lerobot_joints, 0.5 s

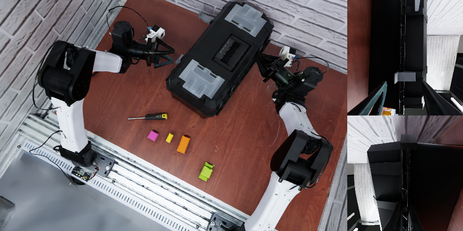R joints 4 156 115 40 -67 89, 619 -115 108, 35 94 -2, -2 -1 -100, 12. L joints 5 128 67 47 78 -76, 473 182 114, 29 -96 -5, 2 -5 100, 65. Camera 143 3 754, 20 10 -97, 44 -90 -1
{"right_j1.pos": 3.6, "right_j2.pos": 155.9, "right_j3.pos": 115.1, "right_j4.pos": 39.5, "right_j5.pos": -66.8, "right_j6.pos": 89.0, "right_grip.pos": 14, "left_j1.pos": 5.0, "left_j2.pos": 128.4, "left_j3.pos": 67.2, "left_j4.pos": 47.4, "left_j5.pos": 78.4, "left_j6.pos": -75.8, "left_grip.pos": 73}

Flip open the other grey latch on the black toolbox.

{"right_j1.pos": 3.6, "right_j2.pos": 155.9, "right_j3.pos": 115.1, "right_j4.pos": 39.5, "right_j5.pos": -66.8, "right_j6.pos": 89.0, "right_grip.pos": 0, "left_j1.pos": 0.5, "left_j2.pos": 129.3, "left_j3.pos": 66.8, "left_j4.pos": 51.4, "left_j5.pos": 73.6, "left_j6.pos": -79.9, "left_grip.pos": 73}
